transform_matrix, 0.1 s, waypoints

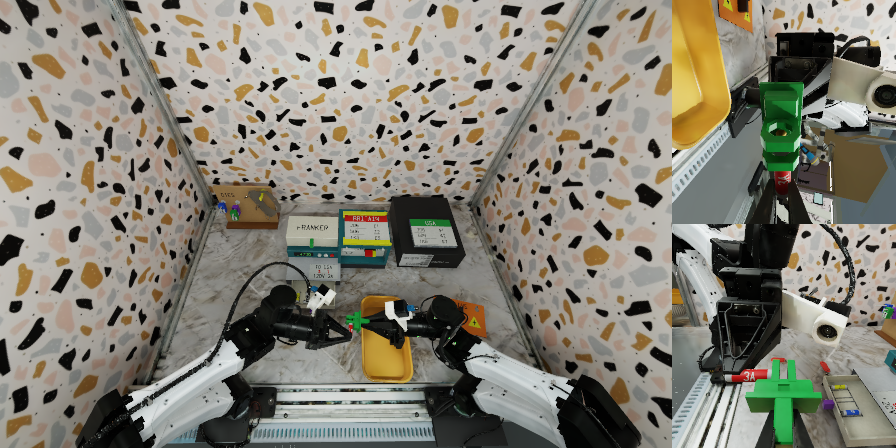R 146 -30 209, 7 100 -5, 100 -7 -1, 11. L 110 20 222, -10 -97 -24, 1 -24 97, 9. Camera -100 59 905, 63 -2 -78, -1 -100 2
right matrix: 0.013 0.998 0.065 0.146 0.052 -0.066 0.996 -0.030 0.999 -0.009 -0.053 0.209; gripper: 0.011
left matrix: 0.994 0.008 -0.105 0.110 -0.100 -0.239 -0.966 0.020 -0.033 0.971 -0.237 0.222; gripper: 0.009

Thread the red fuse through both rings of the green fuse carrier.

right matrix: 0.012 0.999 0.032 0.141 0.053 -0.032 0.998 -0.029 0.999 -0.010 -0.053 0.210; gripper: 0.004
left matrix: 0.997 0.001 -0.073 0.108 -0.070 -0.245 -0.967 0.020 -0.019 0.970 -0.244 0.222; gripper: 0.002
